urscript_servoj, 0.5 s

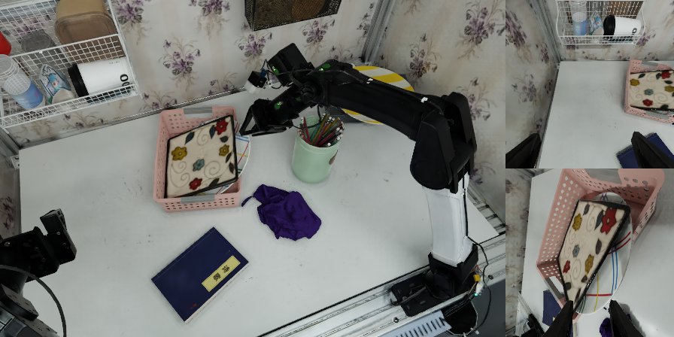R joints 21 123 108 -44 -29 24, 454 -26 155, 25 63 -74, 22 -78 -59, 35. L joints 37 58 73 -54 33 22, 256 395 331, 86 -1 -51, 0 -100 1, 88. Camera -50 161 779, 53 -20 -83, -36 -93 0
servoj([0.3613, 2.1481, 1.8883, -0.7683, -0.5048, 0.4184]) # right
rq_move(153) # right
servoj([0.6535, 1.0042, 1.2702, -0.9434, 0.5741, 0.3867]) # left
rq_move(0) # left

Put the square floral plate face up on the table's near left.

servoj([0.3707, 2.1622, 1.9264, -0.8612, -0.5498, 0.3912]) # right
rq_move(150) # right
